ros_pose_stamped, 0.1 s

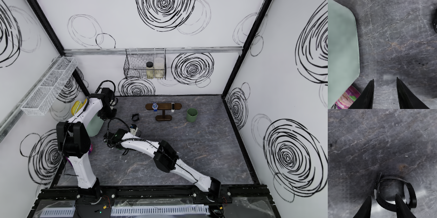R 286 128 46, 45 -20 -87, -26 -96 9, 36. L 428 296 130, 22 14 -97, -7 -98 -16, 35. Camera -137 -53 882, 65 -1 -76, -2 -100 0
right_pose: {position: {x: 0.2863, y: 0.1281, z: 0.0457}, orientation: {x: 0.960, y: -0.116, z: 0.246, w: 0.074}}
right_gripper: {position: 0.0363}
left_pose: {position: {x: 0.4282, y: 0.2960, z: 0.1303}, orientation: {x: -0.991, y: 0.043, z: -0.106, w: 0.075}}
left_gripper: {position: 0.0347}

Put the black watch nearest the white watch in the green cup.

right_pose: {position: {x: 0.2979, y: 0.1313, z: 0.0273}, orientation: {x: 0.960, y: -0.119, z: 0.250, w: 0.046}}
right_gripper: {position: 0.0313}
left_pose: {position: {x: 0.4284, y: 0.2959, z: 0.1303}, orientation: {x: -0.991, y: 0.044, z: -0.106, w: 0.075}}
left_gripper: {position: 0.0346}
